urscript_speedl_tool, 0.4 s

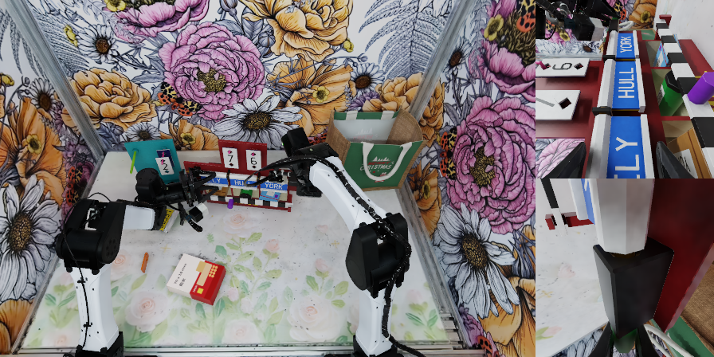R 140 705 583, 26 85 47, 11 -50 86, 17. L -161 730 607, 93 0 36, 0 100 1, 63. Camera 885, 1 76 65, 100 -1 0

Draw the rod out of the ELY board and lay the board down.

speedl(in_tool([0.000, 0.000, 0.000, 0.00, 0.00, 0.00]), a=5) # right
rq_move(241) # right
speedl(in_tool([0.000, 0.001, 0.000, 0.00, 0.00, -0.01]), a=5) # left
rq_move(83) # left
